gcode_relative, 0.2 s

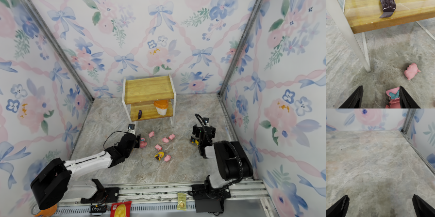R 375 -334 74, 88 -23 -41, -22 -97 7, 92. L 312 123 109, 83 -12 -54, -17 -98 -4, 55. Camera -100 -71 892, 62 1 -78, -3 -100 -3

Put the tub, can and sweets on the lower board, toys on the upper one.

T2 G91 G1 X-16.0 Y11.1 Z-11.5 A3.0 B7.9 C-1.3 S55.9
